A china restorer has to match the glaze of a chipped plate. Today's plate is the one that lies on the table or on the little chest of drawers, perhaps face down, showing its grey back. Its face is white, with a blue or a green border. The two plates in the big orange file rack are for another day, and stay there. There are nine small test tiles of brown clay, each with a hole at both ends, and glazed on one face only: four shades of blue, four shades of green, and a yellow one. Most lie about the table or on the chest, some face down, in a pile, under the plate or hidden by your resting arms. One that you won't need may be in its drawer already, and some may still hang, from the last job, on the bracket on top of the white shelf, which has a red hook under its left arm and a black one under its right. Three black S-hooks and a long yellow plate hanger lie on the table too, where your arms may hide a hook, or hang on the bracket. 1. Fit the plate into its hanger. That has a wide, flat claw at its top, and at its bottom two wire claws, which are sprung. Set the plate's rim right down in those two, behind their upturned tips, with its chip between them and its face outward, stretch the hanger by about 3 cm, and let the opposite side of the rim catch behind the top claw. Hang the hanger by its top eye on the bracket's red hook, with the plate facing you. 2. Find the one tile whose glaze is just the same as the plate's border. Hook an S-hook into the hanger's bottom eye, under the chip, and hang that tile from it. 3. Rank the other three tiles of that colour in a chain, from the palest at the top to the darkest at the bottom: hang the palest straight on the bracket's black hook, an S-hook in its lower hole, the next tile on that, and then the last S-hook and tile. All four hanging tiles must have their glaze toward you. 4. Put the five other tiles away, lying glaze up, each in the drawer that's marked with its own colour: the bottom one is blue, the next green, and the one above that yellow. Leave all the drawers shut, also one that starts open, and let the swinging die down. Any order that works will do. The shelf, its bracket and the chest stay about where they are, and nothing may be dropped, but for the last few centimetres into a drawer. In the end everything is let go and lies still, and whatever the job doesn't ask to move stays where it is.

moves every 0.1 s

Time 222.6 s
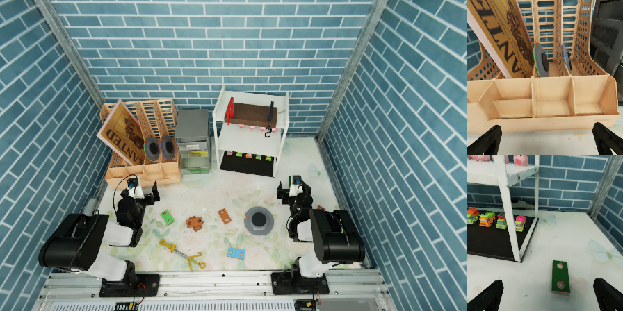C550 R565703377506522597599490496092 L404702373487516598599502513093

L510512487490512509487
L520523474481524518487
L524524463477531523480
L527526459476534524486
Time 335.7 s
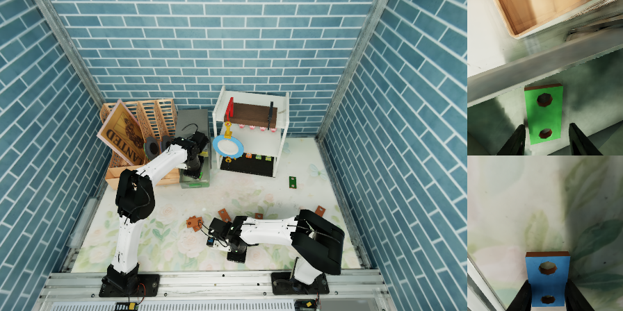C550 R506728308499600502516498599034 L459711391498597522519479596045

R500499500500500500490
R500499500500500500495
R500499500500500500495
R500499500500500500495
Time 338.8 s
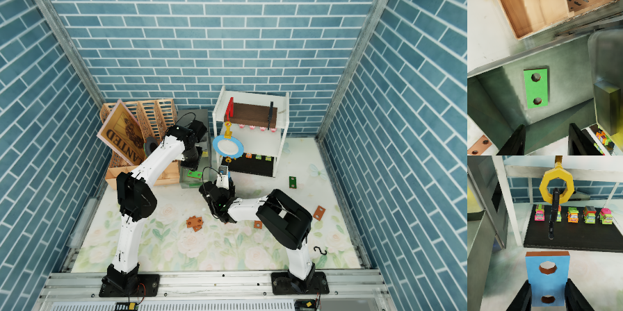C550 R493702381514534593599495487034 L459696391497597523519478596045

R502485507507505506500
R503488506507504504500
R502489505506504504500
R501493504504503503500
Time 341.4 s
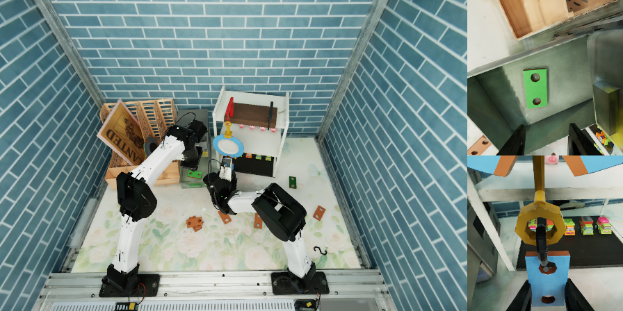C550 R497701392520529594598499480034 L459696391497597523519478596045

R495499502
R494500500
R494501498
R493502498500498501500
R493503497
R494504497
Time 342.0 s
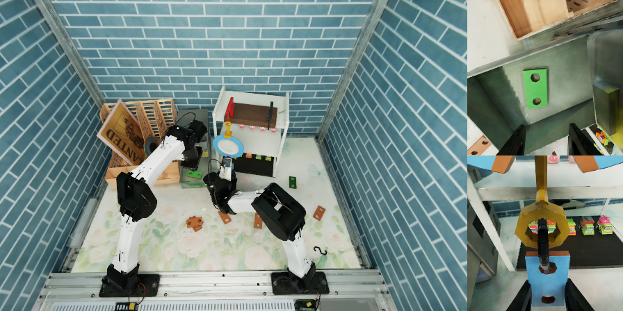C550 R497702392520529594598499480034 L459696391497597523519478596045

R495504496
R495503497
R495502497
R495502497
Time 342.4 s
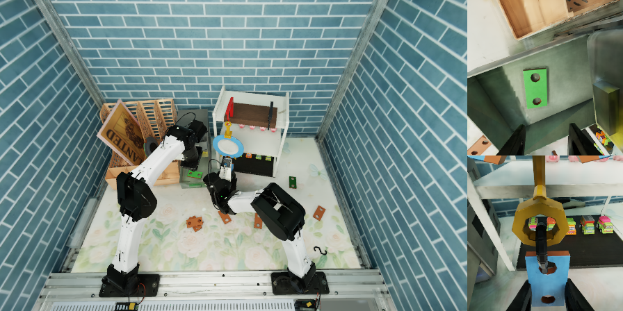C550 R496702392520529594598499480034 L459696391497597523519478596045

R495502496
R495502496
R496502497
R498502498
R500503499
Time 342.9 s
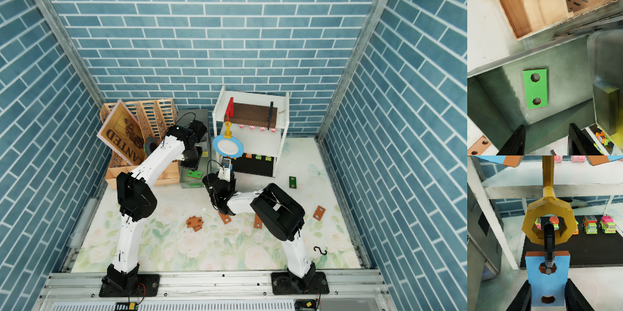C550 R495702391518529594598500481034 L459696391497597523519478596045

R501503499
R501503499
R501502499
R501502499
hold
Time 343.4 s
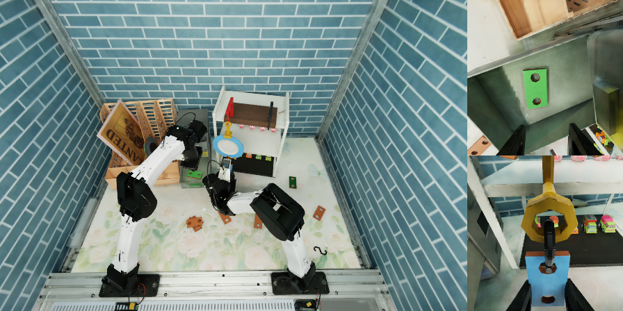C550 R495703391518529594598500481034 L459696391497597523519478596045

hold
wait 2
R500500500499499499518
R500500500500499499518
R500500500500499499512
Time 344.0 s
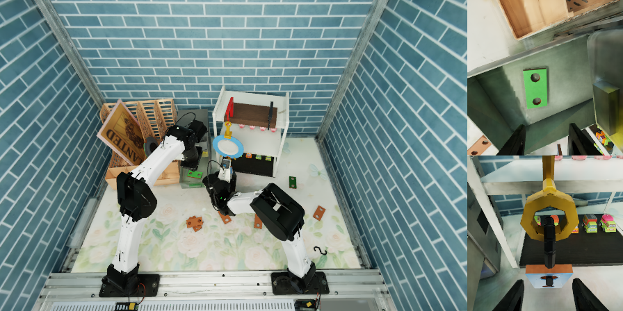C550 R495703391518529594598500481051 L459696391497597523519478596045

hold
hold
hold
hold
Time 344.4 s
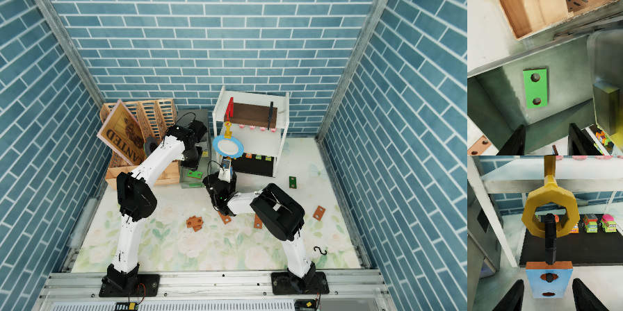C550 R495703391518529594598499482051 L459696391497597523519478596045

hold
hold
hold
R501501480497501500500
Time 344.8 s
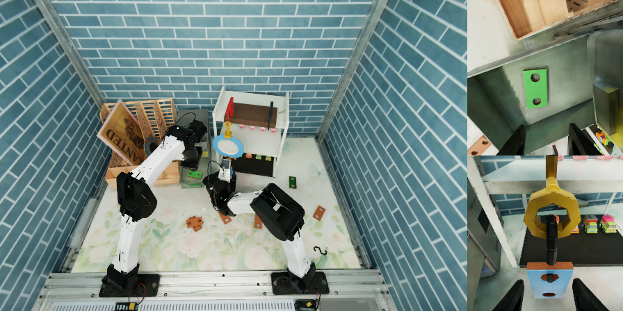C550 R495703391518529594598499482051 L459696391497597523519478596045

R501503461494501499500
R512507445481501501500
R523504441470502504500
R537504446462503507500
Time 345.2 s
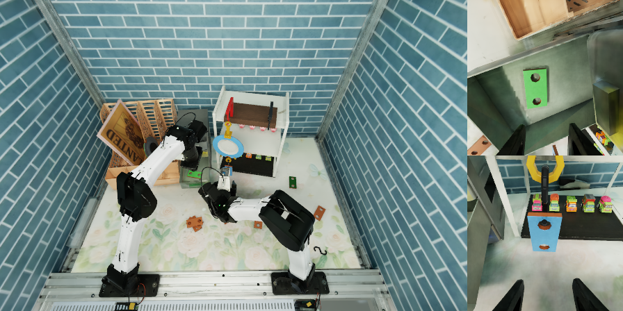C550 R496704376514545588599497486051 L459696391497597523519478596045

R545512448457503507500
R546520449454503506500
R545521447452502506500
R542519445452500507500
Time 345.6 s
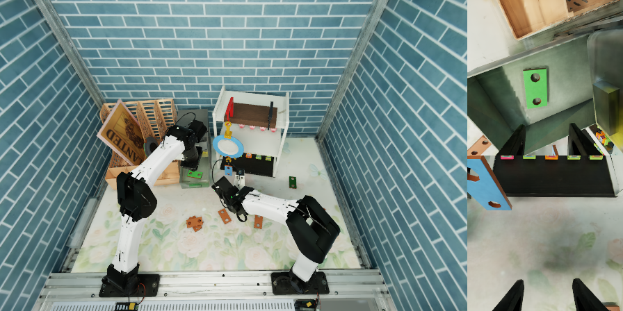C550 R509709364512578562599498484051 L459696391497597523519478596045

R540514444452498507500
R539511446454498508500
R537508448455497508500
R534506454461498507500
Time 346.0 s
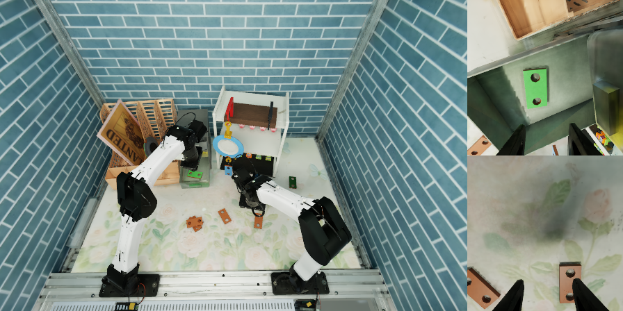C550 R523714352506597524598498482051 L459696391497597523519478596045

R531503460466499506500
R518500470476498504500
R508498479485498503500
R502497484490497501500
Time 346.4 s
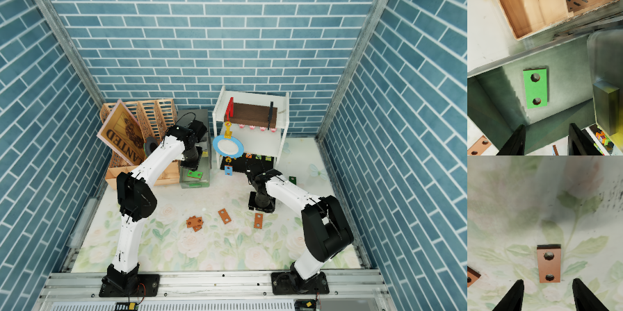C550 R529714347501600505598500482051 L459696391497597523519478596045

R501496489493498500500
R502496491495499499500
R502496492496499499500
R502497494496500499500
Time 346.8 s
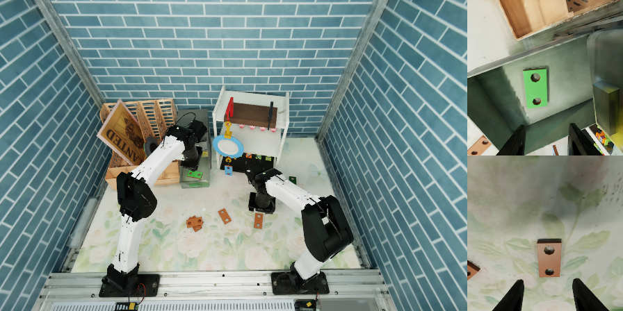C550 R529714345500600502599500483051 L459696391497597523519478596045

R502498495
R501499498
hold
hold
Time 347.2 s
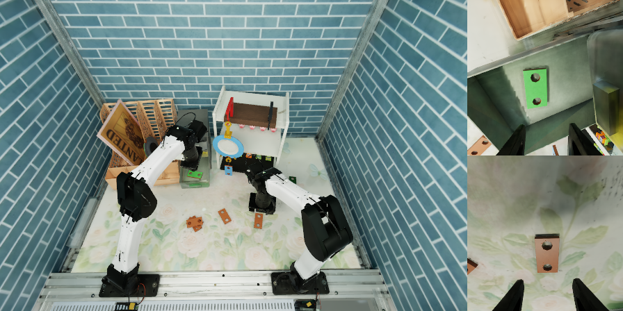C550 R529713344501600499599499483051 L459696391497597523519478596045

hold
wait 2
R498511504503500500500
R497520506504499501500
R497526507504499501500
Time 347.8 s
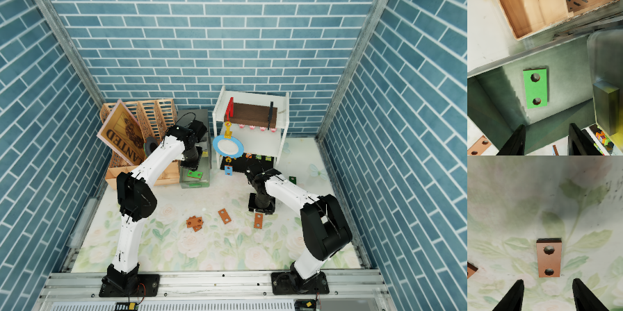C550 R529716345500600500599500483051 L459696391497597523519478596045

R499521505503499500500
R499518505
R500516503
R501518500
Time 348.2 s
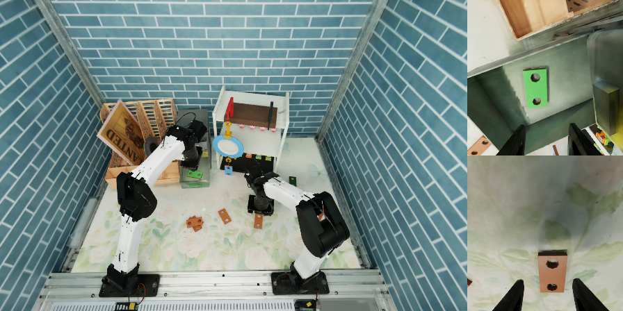C550 R528721346499600501599501484051 L459696391497597523519478596045

R502517499
R502515499
R502511500501500499500
R502512498
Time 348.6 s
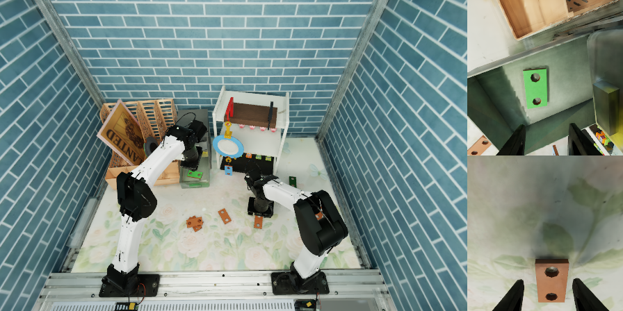C550 R528724345500600501599501484051 L459696391497597523519478596045

R503512497499500498500
R504513496
R504510496
R503507497
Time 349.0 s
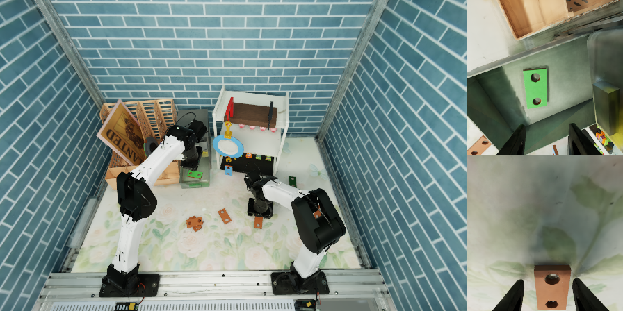C550 R528726345500600500599500484051 L459696391497597523519478596045

R503505497
R503505497
R503505497
R503505497
R503504498500500499495
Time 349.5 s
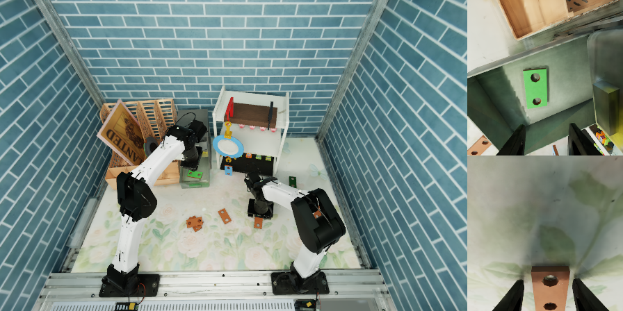C550 R529727345501600500599499484050 L459696391497597523519478596045

R501502500501500499495
R501501501501500499490
R500500500500500500490
R500500500500500500490
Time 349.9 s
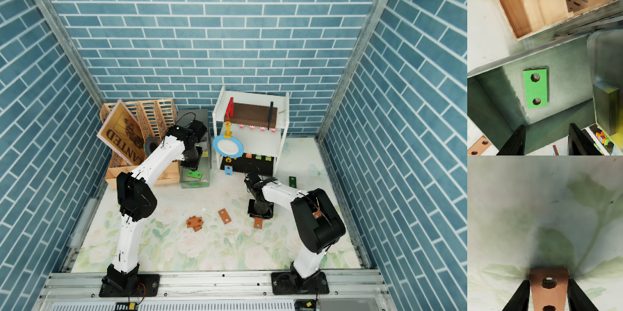C550 R529727345501600501599499484037 L459696391497597523519478596045

R500500499500500500490
R500500499500500500490
R500500499500500500490
R500500499500500500495
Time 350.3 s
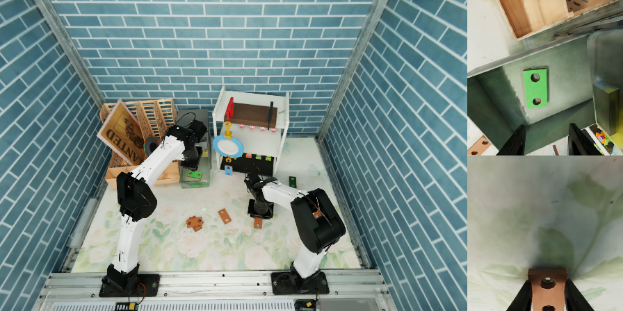C550 R529727345501600501599499484034 L459696391497597523519478596045

R500500499500500500495
R500500500500500500495
R500500499500500500505
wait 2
R498483497498500501500 L508489493508512491500
R495467494497500501500 L516478486516525482500
